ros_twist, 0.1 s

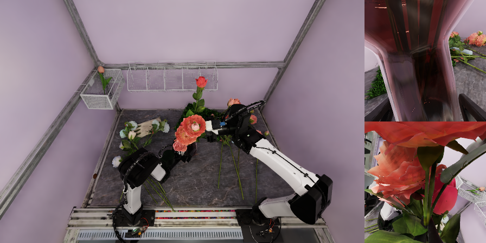R 236 25 396, -11 99 -3, 88 11 46, 3. L 356 30 100, 77 -63 -10, -64 -76 -15, 86. Camera -121 60 878, 65 0 -76, 0 -100 -1

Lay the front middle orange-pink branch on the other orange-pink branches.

right_twist: {linear: {x: -0.041, y: -0.038, z: 0.106}, angular: {x: 0.07, y: 0.01, z: 0.00}}
right_gripper: {position: 0.000}
left_twist: {linear: {x: 0.000, y: 0.000, z: 0.000}, angular: {x: 0.00, y: 0.00, z: 0.00}}
left_gripper: {position: 0.045}
